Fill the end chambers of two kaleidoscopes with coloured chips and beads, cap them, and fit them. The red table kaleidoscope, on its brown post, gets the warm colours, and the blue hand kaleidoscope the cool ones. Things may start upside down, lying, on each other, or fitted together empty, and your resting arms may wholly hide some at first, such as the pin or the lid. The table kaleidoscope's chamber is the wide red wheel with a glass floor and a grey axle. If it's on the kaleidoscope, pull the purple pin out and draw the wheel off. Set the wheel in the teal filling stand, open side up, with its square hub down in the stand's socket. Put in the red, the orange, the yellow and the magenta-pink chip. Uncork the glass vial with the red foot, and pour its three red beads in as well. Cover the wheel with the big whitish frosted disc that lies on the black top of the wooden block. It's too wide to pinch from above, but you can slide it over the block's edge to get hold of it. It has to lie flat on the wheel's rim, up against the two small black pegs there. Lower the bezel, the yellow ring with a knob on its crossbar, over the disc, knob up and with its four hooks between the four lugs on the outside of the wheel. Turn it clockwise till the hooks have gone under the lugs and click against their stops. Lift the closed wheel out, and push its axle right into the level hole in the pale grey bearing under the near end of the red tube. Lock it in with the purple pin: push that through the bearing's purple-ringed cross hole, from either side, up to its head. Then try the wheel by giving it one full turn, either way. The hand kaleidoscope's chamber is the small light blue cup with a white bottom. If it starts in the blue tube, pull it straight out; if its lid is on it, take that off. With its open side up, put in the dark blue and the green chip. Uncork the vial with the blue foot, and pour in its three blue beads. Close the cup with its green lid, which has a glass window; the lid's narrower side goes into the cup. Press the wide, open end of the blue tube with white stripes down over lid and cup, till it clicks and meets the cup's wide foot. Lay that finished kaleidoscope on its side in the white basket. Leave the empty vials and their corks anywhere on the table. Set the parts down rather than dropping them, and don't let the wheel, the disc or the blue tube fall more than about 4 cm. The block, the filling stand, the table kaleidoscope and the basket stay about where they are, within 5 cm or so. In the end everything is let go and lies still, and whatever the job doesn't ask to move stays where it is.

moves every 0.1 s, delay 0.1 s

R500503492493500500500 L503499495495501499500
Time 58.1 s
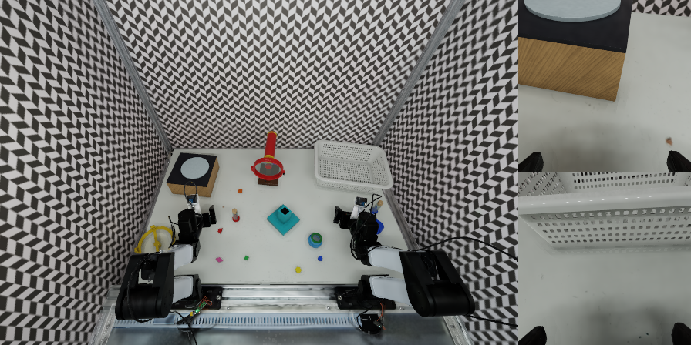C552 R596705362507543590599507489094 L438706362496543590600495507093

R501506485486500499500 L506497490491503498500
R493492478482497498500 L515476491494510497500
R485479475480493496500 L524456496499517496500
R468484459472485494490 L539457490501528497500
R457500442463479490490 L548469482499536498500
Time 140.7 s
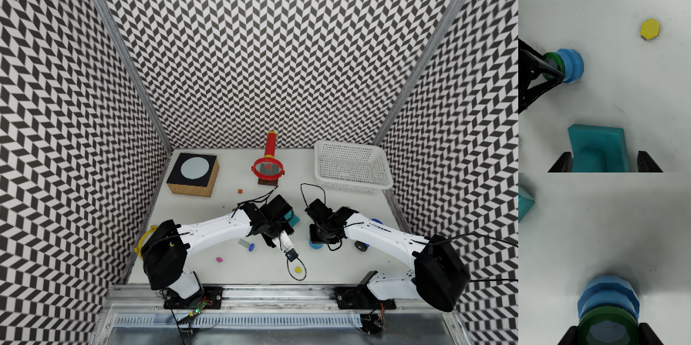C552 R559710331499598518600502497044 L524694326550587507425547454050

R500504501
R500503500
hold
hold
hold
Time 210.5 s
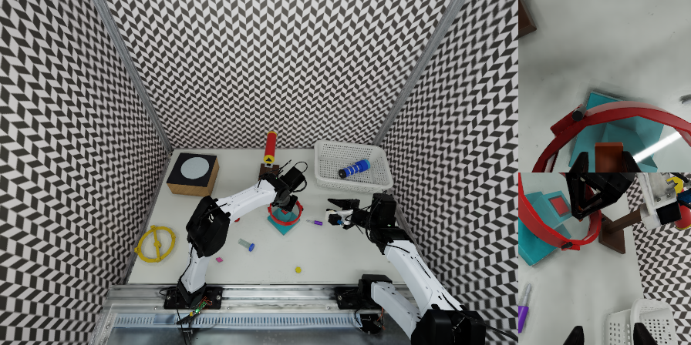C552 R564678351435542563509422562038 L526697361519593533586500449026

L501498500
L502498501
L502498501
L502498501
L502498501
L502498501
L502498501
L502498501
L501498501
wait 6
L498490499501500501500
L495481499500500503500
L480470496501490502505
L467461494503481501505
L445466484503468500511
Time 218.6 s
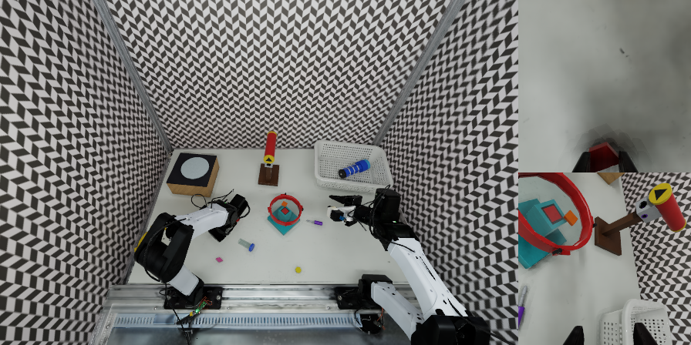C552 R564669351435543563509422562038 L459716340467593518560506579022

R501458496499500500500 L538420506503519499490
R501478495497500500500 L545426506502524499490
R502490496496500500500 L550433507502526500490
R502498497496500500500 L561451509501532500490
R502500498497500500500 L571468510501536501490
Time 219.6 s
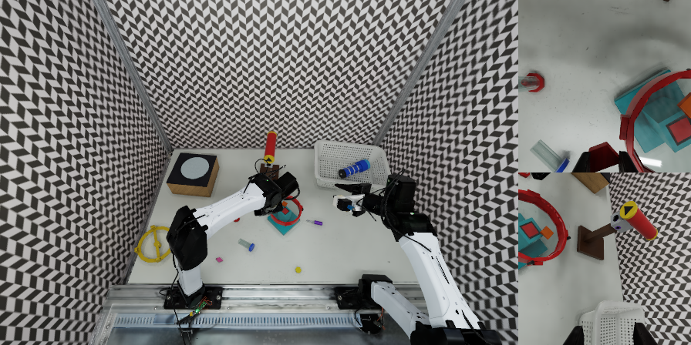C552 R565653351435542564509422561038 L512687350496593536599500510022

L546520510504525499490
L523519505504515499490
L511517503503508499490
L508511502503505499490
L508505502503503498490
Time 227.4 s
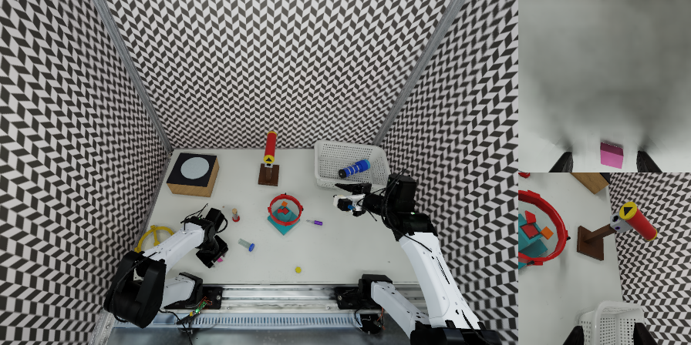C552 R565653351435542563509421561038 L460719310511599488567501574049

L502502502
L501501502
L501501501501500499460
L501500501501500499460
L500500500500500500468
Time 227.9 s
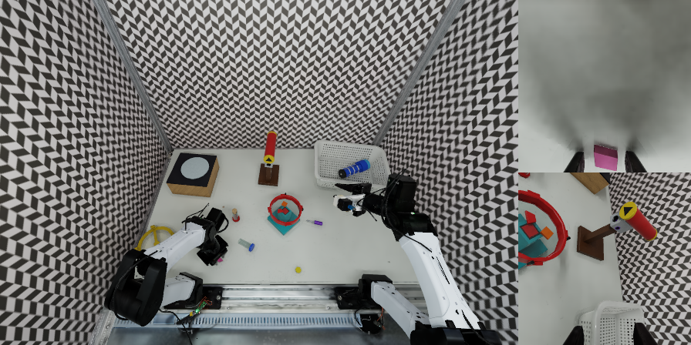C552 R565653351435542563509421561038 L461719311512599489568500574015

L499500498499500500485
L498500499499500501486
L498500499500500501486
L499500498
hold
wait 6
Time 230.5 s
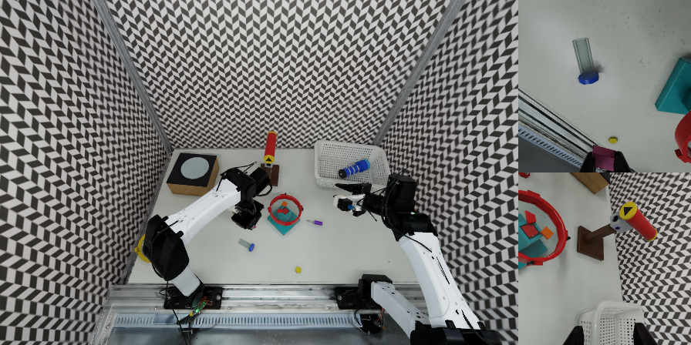C552 R565653351435542563509421561038 L497682331512599490560501580015

L571509542501487498490
L574512546503488496490
L555520536503490496490
L534528523501492498490
L513527509500495500490
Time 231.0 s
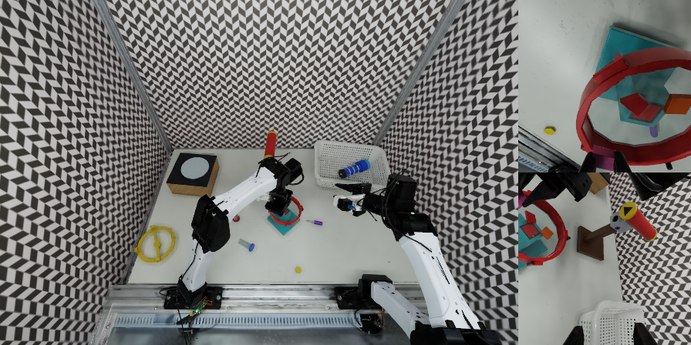C552 R565653351435542563509421561038 L524689346514599492549500587015

L507523507501497499490
L506519506
L506514507
L508506508502500497490
L508503508503500497490
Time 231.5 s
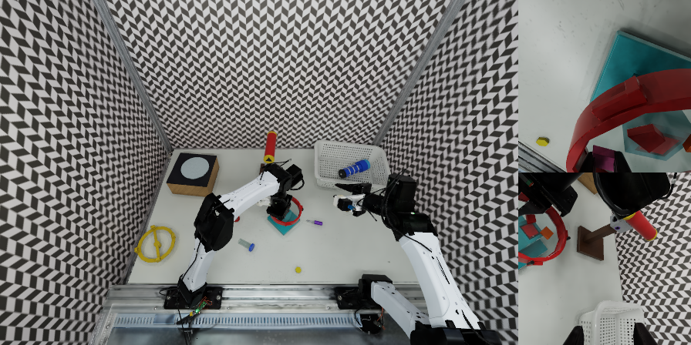C552 R565653351435542563509421561038 L523695345513599491547502588015

L507501508502500498514
L506502507502500498508
L506501507502500498506
L506502507
L506501506
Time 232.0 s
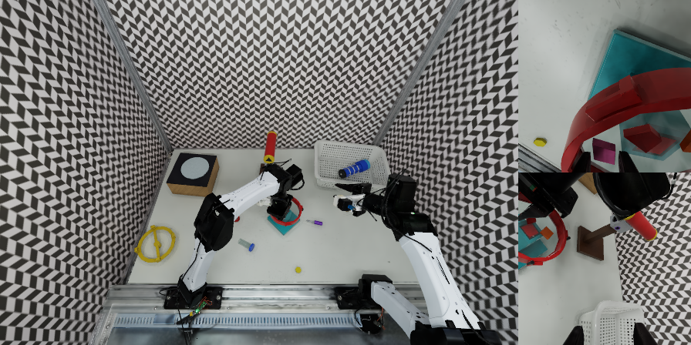C552 R565653351435542563509421561038 L524696346514599492547501588022

L505501505
L503501504
L502500503
L501500502
hold
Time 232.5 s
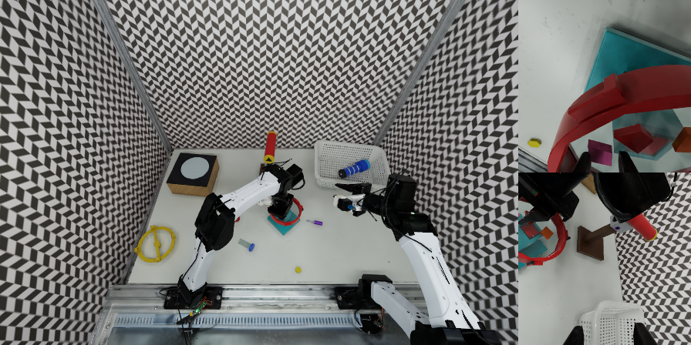C552 R565653351435542563509421561038 L525696347515599493547500588022

hold
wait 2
R497515489493498496500 L495491498499500503500
R493529479486496492500 L490482495498500505500
R486544466481489485505 L476471500501500507507
R479553457479483479505 L462465504503501509507
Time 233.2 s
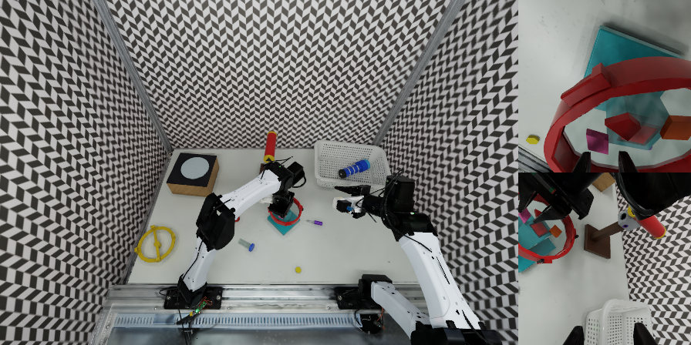C552 R564657348436548560506425566039 L525693348514599494547499588023

R477559451478480476506 L441469508505502512516
R478562448477479475500 L426468512509503513512
R479562447477479475506 L416474512511505513518
R480564447476479475500 L414482510511507514512
R480567445475479475505 L422496507509508514511
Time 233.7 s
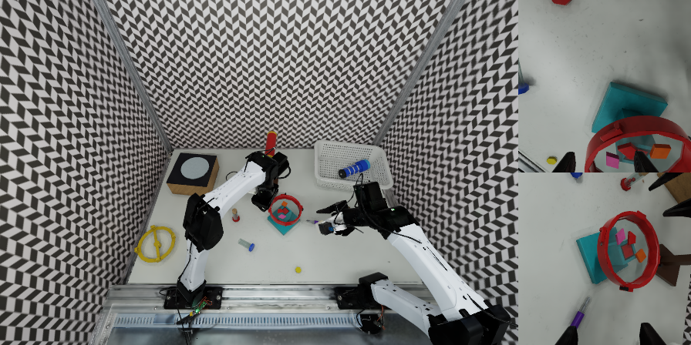C552 R551675332439575526468447578048 L504685353501600502547498588048

R482568444474480475500 L432507507508508513505
R486563447475482476505 L446511504506507511500
R489555451477485478500 L458509504506507508500
R494544459482488482500 L471503503506506505500
R498536464485490484500 L479499502505505503500
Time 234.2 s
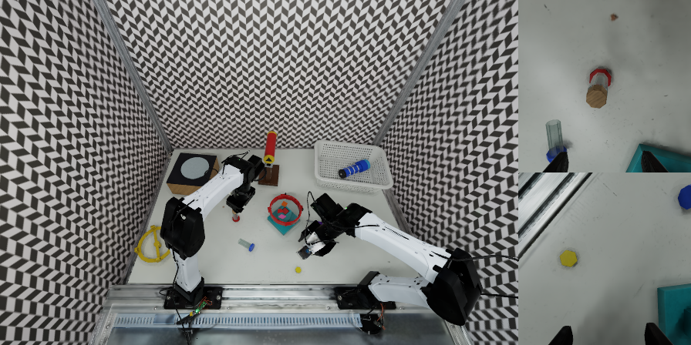C552 R539697314459591488436481575054 L481690355487599506552502586056

R502526473489494488500 L488495501504503502500
R504520478491495491500 L492494500504502501500
R506512484494497493500 L494494498503502501500
R508509487495498495500 L494494497
R509507488495498495500 L494494496
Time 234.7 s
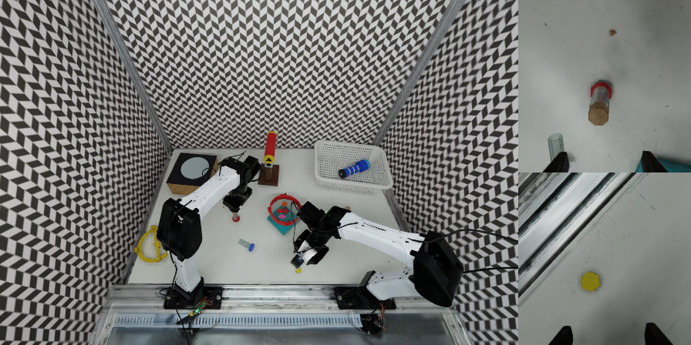C552 R537704309469592478430494571054 L478691356485599509554501584056

R509507488496498495500 L494494496
R509507488496498495500 L495494497
R509507488496498495500 L497496498
R509506488496499495500 L498500499
R508505490496499496500 L498502499
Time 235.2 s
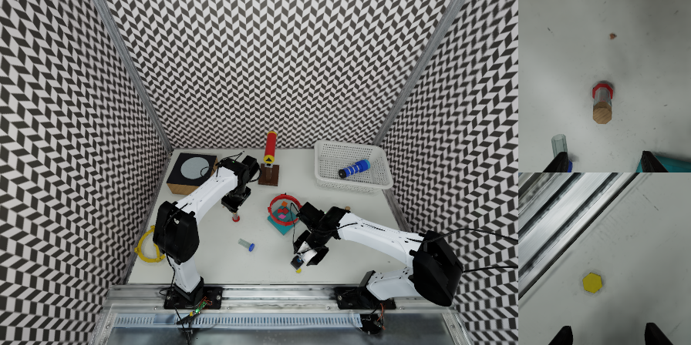C552 R538705307471593476430496571054 L477689355485598511555499583056

R506503494497499497500
R503501497
R501500498
R500499499
hold
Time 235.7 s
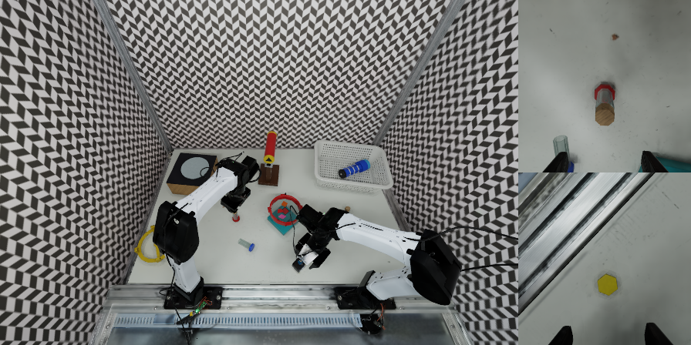C552 R539706305474593473429501571054 L477689355485598511555500583056

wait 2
R495504502502494502500
R491510503503488503500
R490518500503488502500
R489522498502491502500
R490521497502495502500
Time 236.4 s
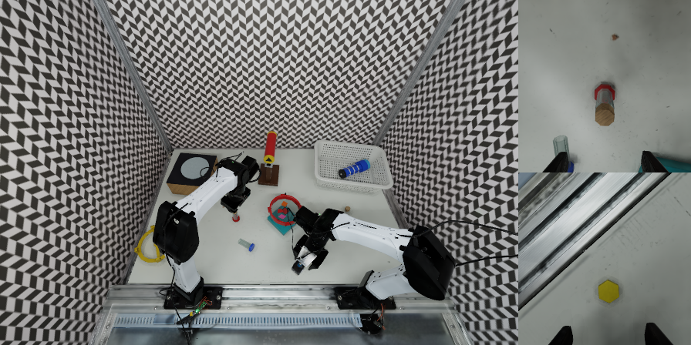C552 R538709304476593471424501565054 L476689355485598511555500583056

R491519499502497503500
R491517500502499503500
R491516500502500503500
R493515499
R494514499501501501500
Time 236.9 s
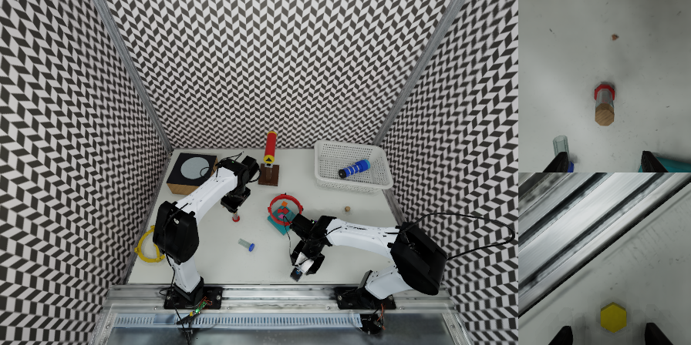C552 R537717301478593470420500561054 L477689355485598511555500583056

R495509501
R495505503
R496502504
R497502503
R497502503
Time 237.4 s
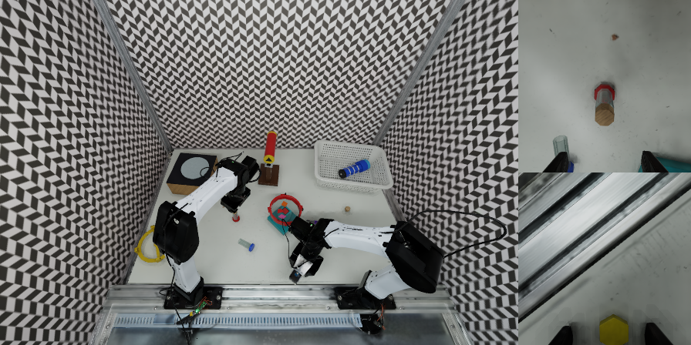C552 R536719301477593470420500561054 L477689355485598511555500583056

R497502503
R498502502
R499501502
R500501501500501500460
R500501500500500500460
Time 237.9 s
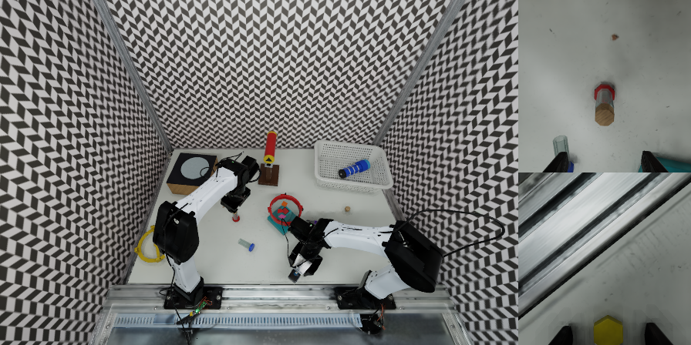C552 R535719301476593471421499561046 L476689355485598511555500583056

R501501500500500500463
R501501500500500500480
R501500500500500500481
R501500500500500500481
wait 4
R507492494497500497490
R513483489495500494490
R512462497495502494490
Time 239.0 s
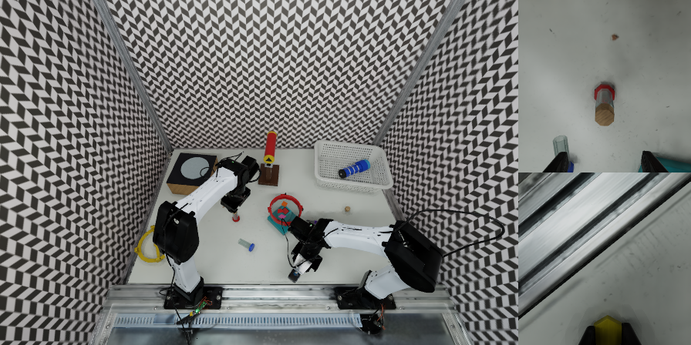C552 R537719300478593469421502562020 L476689355485598511555500583056

R506441509497505496490
R496423528500509500490
R495418535501512501490
R495424541500514500490
R494432544500515500490
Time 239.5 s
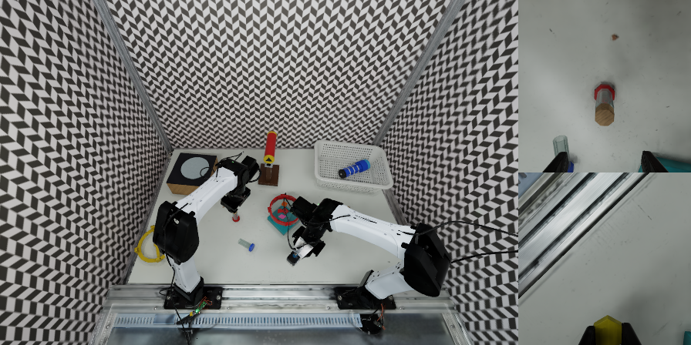C552 R533693313472593475429497570020 L476689355485598511555500583056

R493456556499519499490
R492476566498522499490
R490496575498525500490
R487506581500526501490
R489517561500520501490
